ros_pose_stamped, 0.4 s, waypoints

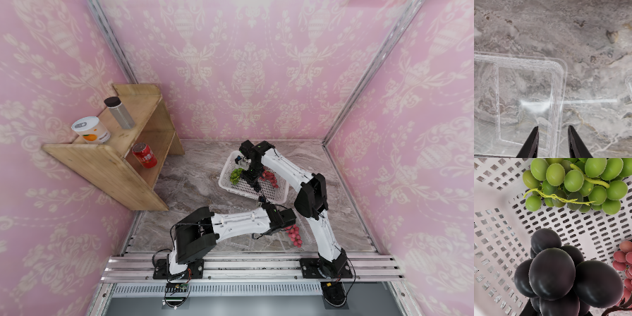R 362 -6 105, 0 13 -99, 71 -70 -9, 26. L 153 -20 66, 26 13 -96, -12 -98 -16, 31. Camera -53 66 798, 63 0 -77, 0 -100 0
right_pose: {position: {x: 0.3622, y: -0.0058, z: 0.1048}, orientation: {x: -0.922, y: -0.382, z: -0.024, w: 0.059}}
right_gripper: {position: 0.0258}
left_pose: {position: {x: 0.1532, y: -0.0201, z: 0.0656}, orientation: {x: -0.987, y: 0.071, z: -0.128, w: 0.073}}
left_gripper: {position: 0.0308}

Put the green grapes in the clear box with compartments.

right_pose: {position: {x: 0.3191, y: -0.0586, z: 0.1838}, orientation: {x: -0.936, y: -0.342, z: -0.056, w: 0.053}}
right_gripper: {position: 0.0209}
left_pose: {position: {x: 0.2029, y: 0.0466, z: 0.1145}, orientation: {x: -0.981, y: 0.119, z: -0.129, w: 0.079}}
left_gripper: {position: 0.0408}
